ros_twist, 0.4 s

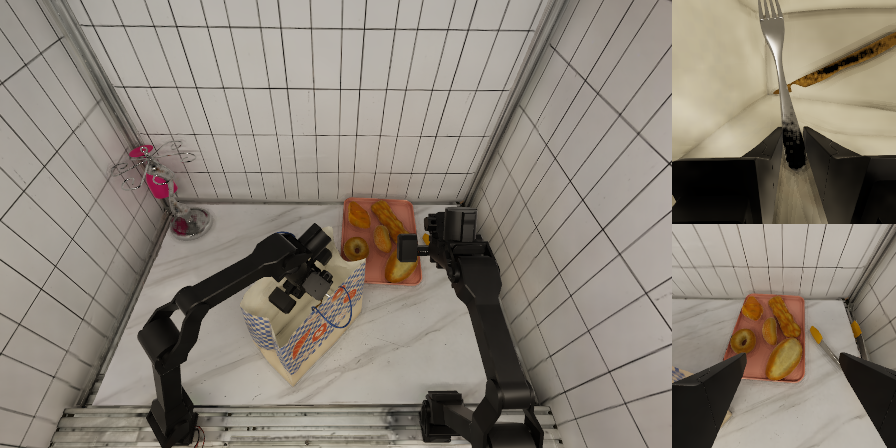R 352 -297 289, 77 2 -63, 2 -100 -1, 86. L 314 11 152, 27 -13 -95, -74 60 -30, 16. Camera -123 -58 915, 65 -1 -76, -1 -100 1

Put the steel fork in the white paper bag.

right_twist: {linear: {x: 0.083, y: 0.019, z: -0.138}, angular: {x: 0.02, y: -0.04, z: -0.17}}
right_gripper: {position: 0.086}
left_twist: {linear: {x: -0.006, y: 0.001, z: -0.032}, angular: {x: -0.01, y: -0.02, z: 0.00}}
left_gripper: {position: 0.030}
